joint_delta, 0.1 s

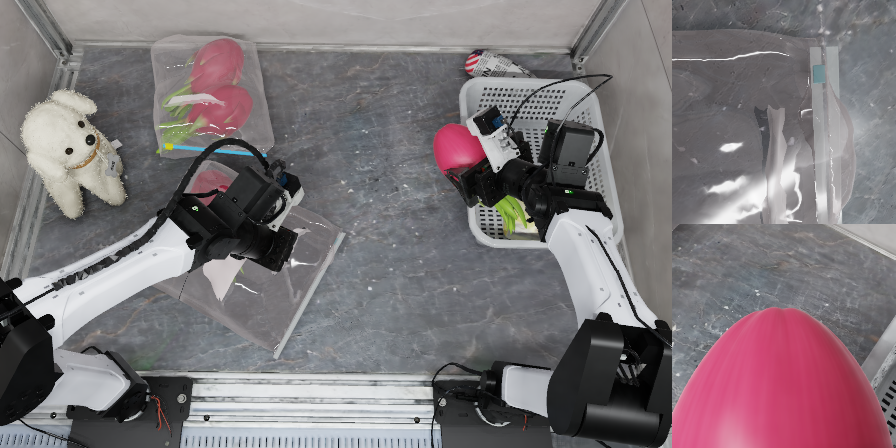R joints -7 80 52 -17 -33 -33, 380 -261 164, 65 47 -60, 61 -79 4, 86. L joints -42 86 57 -36 10 -18, 240 50 97, 18 -40 -90, -47 -84 28, 2. Camera -49 -31 909, 38 0 -92, 1 -100 1

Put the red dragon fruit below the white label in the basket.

R475526561545578595496 L508490476516469474498
